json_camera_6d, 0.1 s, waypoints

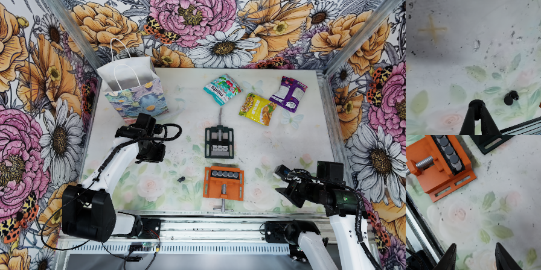R 283 180 762, -44 3 90, 58 -75 31, 42. L -175 94 854, 21 38 90, 97 6 -25, 9. Camera 912, 1 -35 -94
{"right": {"position": [0.283, 0.180, 0.762], "rotation": [-0.682, -0.659, -0.318, 0.582, -0.752, 0.309], "gripper": 0.042}, "left": {"position": [-0.175, 0.094, 0.854], "rotation": [0.147, -0.923, 0.357, 0.967, 0.058, -0.247], "gripper": 0.009}}

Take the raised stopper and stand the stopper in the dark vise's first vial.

{"right": {"position": [0.224, 0.149, 0.754], "rotation": [-0.524, -0.639, -0.563, 0.476, -0.768, 0.429], "gripper": 0.042}, "left": {"position": [-0.114, 0.092, 0.813], "rotation": [0.122, -0.913, 0.389, 0.811, -0.135, -0.570], "gripper": 0.005}}
